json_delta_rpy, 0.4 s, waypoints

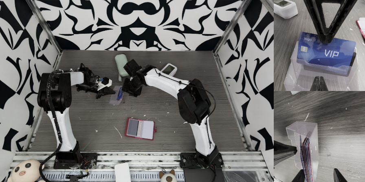R 348 68 80, 9 43 -90, -19 -88 -44, 41. L 365 149 52, -3 -90 -43, -100 3 -1, 0. Camera -93 18 839, 51 -1 -86, 0 -100 1

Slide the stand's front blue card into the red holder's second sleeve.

{"right": {"position": {"x": 1.2, "y": 15.4, "z": 12.2}, "grip": 0.00}, "left": {"position": {"x": -3.6, "y": 7.8, "z": -26.4}, "rotation": {"roll": 5.1, "pitch": 1.2, "yaw": 0.1}}}
